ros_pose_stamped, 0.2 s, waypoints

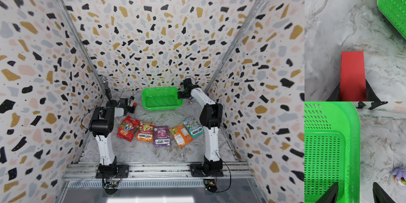R 578 -235 102, 48 4 -88, 10 -100 0, 52. L 510 230 20, 67 -28 -69, -37 -93 1, 29. Camera -57 64 791, 64 -2 -77, -1 -100 2
right_pose: {position: {x: 0.5783, y: -0.2355, z: 0.1017}, orientation: {x: -0.968, y: -0.049, z: -0.246, w: 0.010}}
right_gripper: {position: 0.0519}
left_pose: {position: {x: 0.5103, y: 0.2297, z: 0.0198}, orientation: {x: 0.903, y: -0.173, z: 0.385, w: 0.079}}
left_gripper: {position: 0.0286}

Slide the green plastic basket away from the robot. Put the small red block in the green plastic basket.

right_pose: {position: {x: 0.5716, y: -0.2345, z: 0.1230}, orientation: {x: -0.967, y: -0.049, z: -0.249, w: 0.011}}
right_gripper: {position: 0.0566}
left_pose: {position: {x: 0.5101, y: 0.2297, z: 0.0196}, orientation: {x: 0.903, y: -0.174, z: 0.385, w: 0.080}}
left_gripper: {position: 0.0000}
